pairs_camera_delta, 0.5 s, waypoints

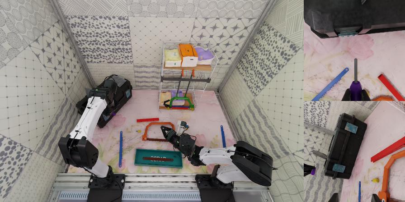R 74 173 804, -61 -49 63, 39 50 77, 41. L -253 60 795, -22 35 91, 58 -70 41, 14. Camera 894, 1 -63 -78

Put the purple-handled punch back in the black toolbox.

R: position x=-5 y=+2 z=+4 rotation rx=+3.4 ry=+5.9 rz=-11.5 grip=+1 | L: position x=-50 y=-23 z=+22 rotation rx=-2.3 ry=+0.6 rz=-0.4 grip=-14
